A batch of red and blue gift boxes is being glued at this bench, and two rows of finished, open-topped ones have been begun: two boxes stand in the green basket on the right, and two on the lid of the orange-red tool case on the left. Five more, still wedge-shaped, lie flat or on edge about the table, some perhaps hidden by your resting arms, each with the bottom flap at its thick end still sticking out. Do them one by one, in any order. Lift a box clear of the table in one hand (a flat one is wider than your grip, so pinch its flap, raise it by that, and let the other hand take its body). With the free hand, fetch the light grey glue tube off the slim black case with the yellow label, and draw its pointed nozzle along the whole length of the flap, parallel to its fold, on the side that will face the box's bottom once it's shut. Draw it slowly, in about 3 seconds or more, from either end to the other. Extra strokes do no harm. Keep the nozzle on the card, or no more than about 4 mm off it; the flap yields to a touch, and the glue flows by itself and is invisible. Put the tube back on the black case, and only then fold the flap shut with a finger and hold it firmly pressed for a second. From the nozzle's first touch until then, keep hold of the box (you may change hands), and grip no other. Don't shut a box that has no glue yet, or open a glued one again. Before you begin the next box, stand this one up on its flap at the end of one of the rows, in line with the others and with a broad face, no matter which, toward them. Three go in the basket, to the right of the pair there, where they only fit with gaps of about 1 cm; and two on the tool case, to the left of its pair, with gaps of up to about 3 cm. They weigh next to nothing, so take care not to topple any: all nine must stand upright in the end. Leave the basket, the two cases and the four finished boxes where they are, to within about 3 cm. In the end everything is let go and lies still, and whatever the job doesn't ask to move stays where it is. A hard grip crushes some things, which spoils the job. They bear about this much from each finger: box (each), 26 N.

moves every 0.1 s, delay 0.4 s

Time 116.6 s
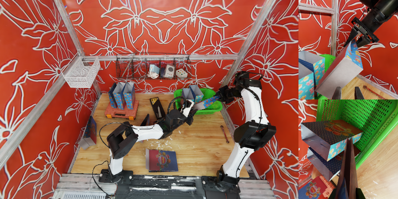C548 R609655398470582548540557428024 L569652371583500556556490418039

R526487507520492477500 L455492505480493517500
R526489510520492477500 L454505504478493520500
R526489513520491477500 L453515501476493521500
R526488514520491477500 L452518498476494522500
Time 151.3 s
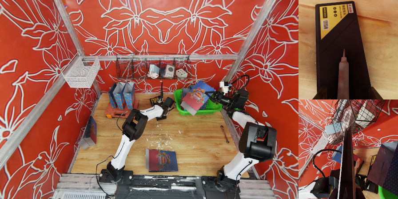C548 R592647402419501559535582546024 L520709414492576565599500512051

L495512500
L495512500
L496511499
L498507500
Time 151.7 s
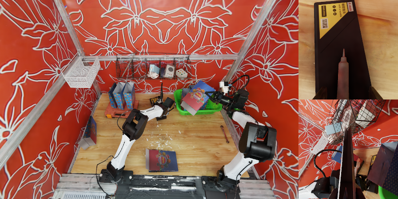C548 R592647402419501559535582546024 L520709414493576565599500512051

L500503500
hold
hold
L500499499500500500495
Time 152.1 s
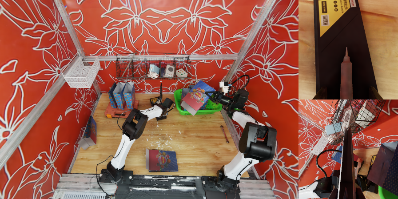C548 R592647402419501559535582546024 L519712414493577563599500511051

L499499499501499500495
L499500499500499500492
L500500499500500500492
L500500499500500499492
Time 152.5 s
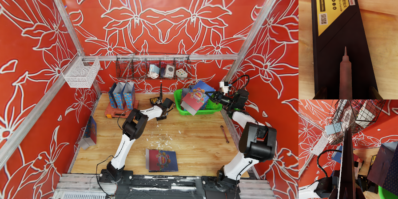C548 R592647402419501559535582546024 L519712415493577563599500510050

L501500499500500499492
L501500499500500499492
L501499498499500499492
L501500498499500499492
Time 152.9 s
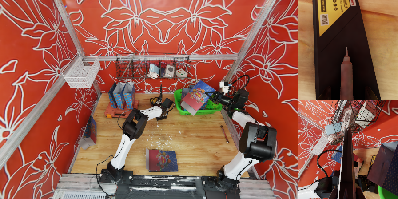C548 R592647402419501559535582546024 L519712415493577564599501511040

L501500498499500499492
L501499498499500500492
L501499498499500500492
L501499499499501500492
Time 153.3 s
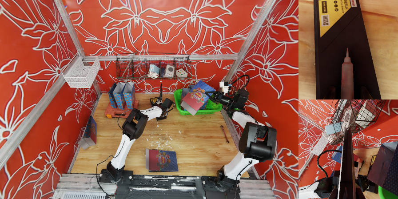C548 R592647402419501559535582546024 L519712415492576564599501511029

L502499499499501499492
L502499499499501499493
L502499499499501499495
L502499499500501499495
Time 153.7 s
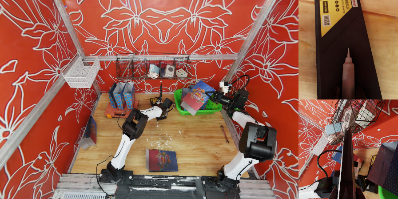C548 R592647402419501559535582546024 L518712415492576564599501512018

L502494499500501500506
L502489499
L502476498500501499500
L501464498
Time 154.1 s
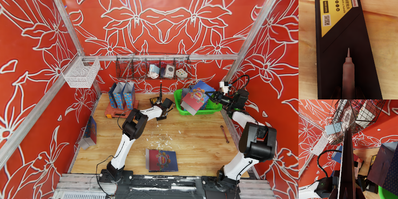C548 R592647402419501559535582546024 L518712415492576564599501512017

L504454493503504495500
L508445491507506492500
L514443484510510486500
L520448479511513483500
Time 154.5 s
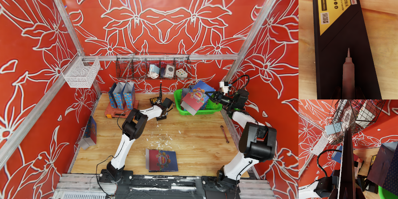C548 R592647402419501559535582546024 L519712413494580560600500509017

L526456477511516481500
L530457478512517480500
L531455480513518478500
L531452480514518477500
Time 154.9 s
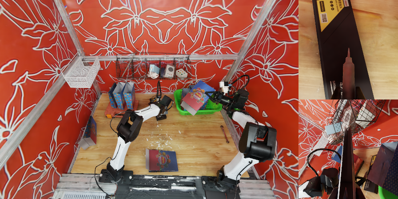C548 R592647402419501559535582546024 L520702407505580560600491503017

L532449481515517476500
L533448480515517476500
L533448480515517476500
L531448479515517476500
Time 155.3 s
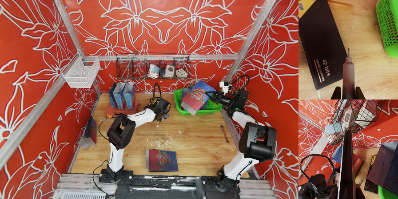C548 R592647402419501559535582546024 L526694394533575557594470485017

L531453486514514478500
L531457492513512481500
L525463500512507486500
L521472506511503490500
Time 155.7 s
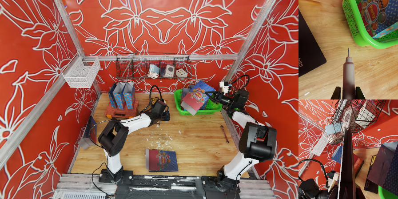C548 R592647402419501559535581546024 L533687386554565554584455470017

L519479511509500493500
L519482514509499494500
L518485516508498495500
L517482516508497495500
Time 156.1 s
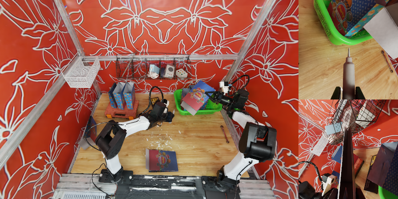C548 R592647402419501559535581546024 L540681381570553548572444458017

L516480516508497495500
L516479517509497495500
L515481518509496495500
L512483516508496496500
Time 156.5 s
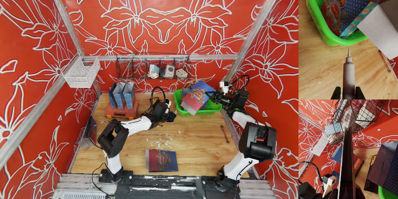C548 R592647402419501559535581546024 L543682381571553547571444457017

L510483515508496496500
L509481515508496496500
L508481515508496496500
L507482514508496496500
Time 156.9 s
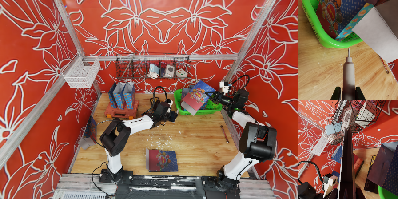C548 R592647402419501559535581546024 L546682382572552546570443456017

L507483513508496496500
L507483513508496496500
L506484512507497496500
L503487509506498497500
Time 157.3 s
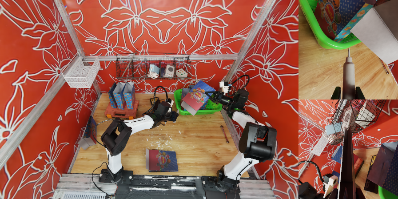C548 R592647402419501559535581546024 L547682383572552546569443456017

L501492506504498498500
L500497503
hold
hold
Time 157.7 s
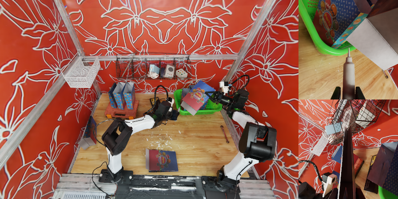C548 R592647402419501559535581546024 L549679385572548550569444455017

L500502499
L500502499
L500502498
L500502499
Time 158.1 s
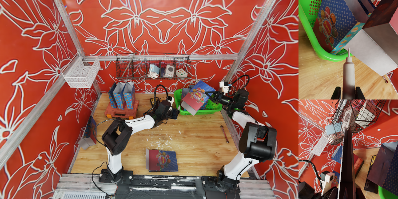C548 R592647402419501559535581546024 L549677386572545553569444454017

L500502499
L500502499
L500502499
L500502499
L501502499
L502502500
L505503502
L507502503
L509500504
L508499504
L507499505
L505500505
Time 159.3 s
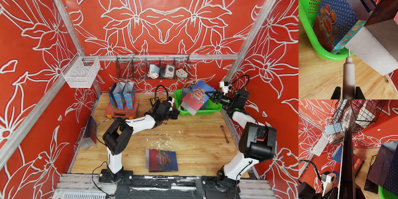C548 R592647402419501559535581546024 L550679387572546552569444454017

L504500505
L503500504
L503499504
L502499503
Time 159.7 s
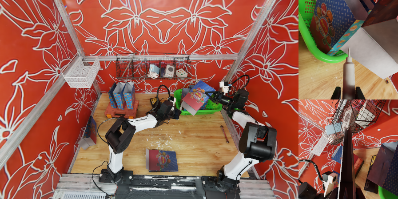C548 R592647402419501559535581546024 L553679387572546552569444454017

L501498503
L500498502
L500497502
L500498502
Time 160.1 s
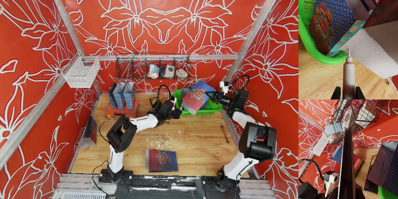C548 R592647402419501559535581546024 L554680388572546552569444454017

L500498502
L500498502
L500498501
hold
hold
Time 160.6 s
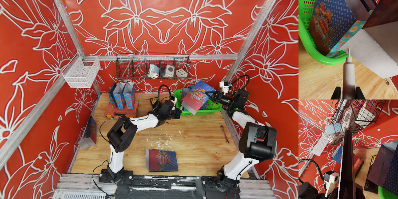C548 R592647402419501559535581546024 L554680388572546552569444454017

hold
L501501499
L502501498
L505502496
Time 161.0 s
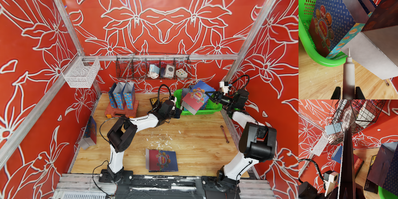C548 R592647402419501559535581546024 L554679389572545553569444454017

L507502495
L508502494
L507501494
L506500495
L506500495
L507501495
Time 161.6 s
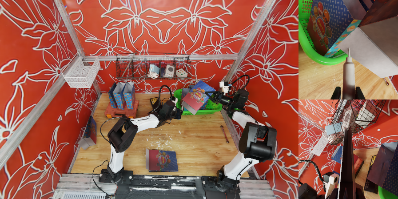C548 R592647402419501559535581546024 L556680387572546552569444454017

L507500495
L508500495
L507499496
L507498496
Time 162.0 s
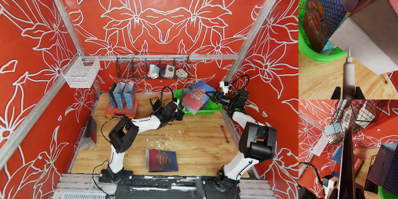C548 R592647402419501559535581546024 L558680385572546552569444454017

L507498496
L508498496
L508498496
L508498496
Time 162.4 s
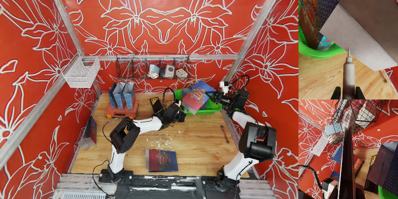C548 R592647402419501559535581546024 L560681382572547551569445454017

L508497496
L508497496
L507497496
L507498496
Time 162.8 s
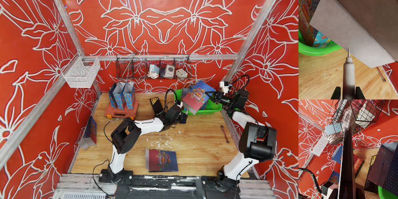C548 R592647402419501559535581546024 L563682380572547551569445454017

L507498496
L508498496
L508497496
L508497496
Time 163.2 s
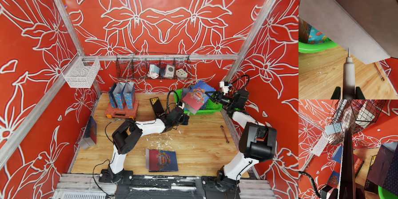C548 R592647402419501559535581546024 L565682377572547551569445454017

L508497496
L508497496
L508497496
L508497497
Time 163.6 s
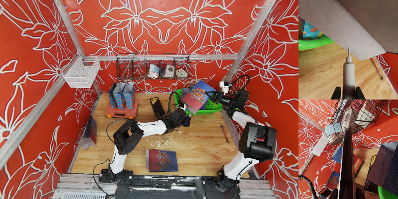C548 R592647402419501559535581546024 L568683375572547551570445454017

L507498497
L507498496
L507499496
L508498495
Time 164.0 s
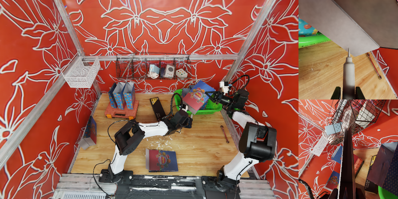C548 R592647402419501559535581546024 L570683373572547551569445454017

L508498496500499498500
L505498498
L505498499
L504499498
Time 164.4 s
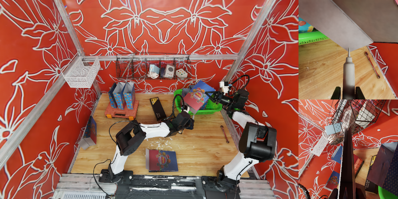C548 R592647402419501559535581546024 L572683371572547551569445454017

L504499498
L504500497
L504499497
L503499499
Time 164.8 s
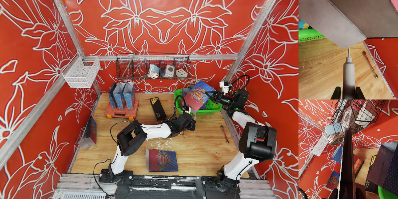C548 R592647402419501559535581546024 L574683369572547551569444454017

L502498500
L501498502
L500498502
L500499502
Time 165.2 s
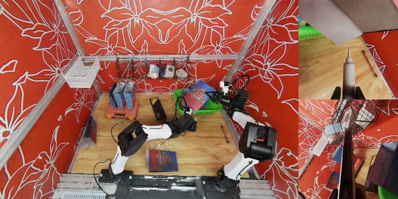C548 R592647402419501559535581546024 L575683368572547551569444454017

L500499502
L500499502
hold
L498501497
L496504492
L488509492499498502500
L479514492498496504500
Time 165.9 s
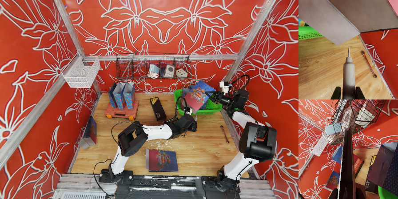C548 R592647402419501559535581546024 L576683368572546552569444454017

L469512504496492507500
L462504516496489507500
L462497522497489507500
L457500528497488509500
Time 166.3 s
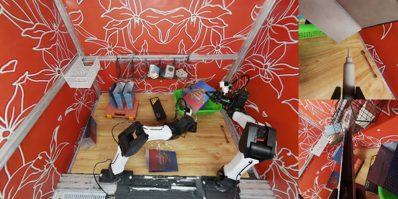C548 R592647402419501559535581546024 L575685366571547553570444455017

L455507530496488511500
L455511529495488512500
L466505520496491509500
L467504520497491509500
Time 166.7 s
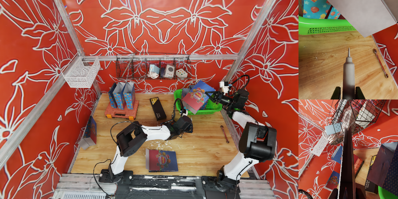C548 R592647402419501559535581546024 L568689370564553556577448462017

L466505522497491510500
L460509527496490512500
L466508523497492510500
L465513523497492512500
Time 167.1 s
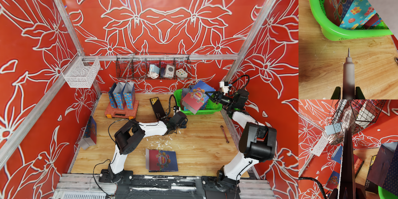C548 R592647402419501559535581546024 L557693378552561560585454473017

L465518522496493515500
L460521526495491517500
L465517520496493514500
L463515520496493515500
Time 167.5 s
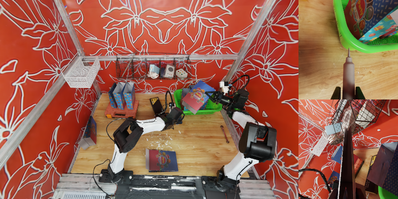C548 R592647402419501559535581546024 L549693386542564564589459482017

L462514522495493516500
L460514528495491517500
L464513521496493515500
L462514519495493516500
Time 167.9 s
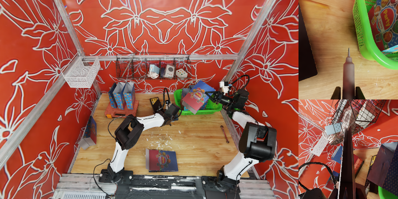C548 R592647402419501559535581546024 L540697395529570565595469491017

L461513520494493517500
L459510527495491518500
L463509519495493515500
L464515513495494515500
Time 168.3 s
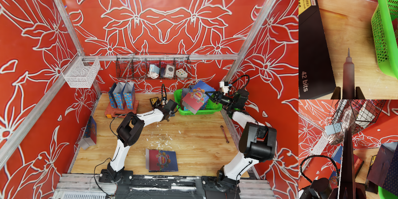C548 R592647402419501559535581546024 L533699404517573566598478499017

L469519509494495515500
L473519510495496513500
L476522506495496511500
L479521501496497509500
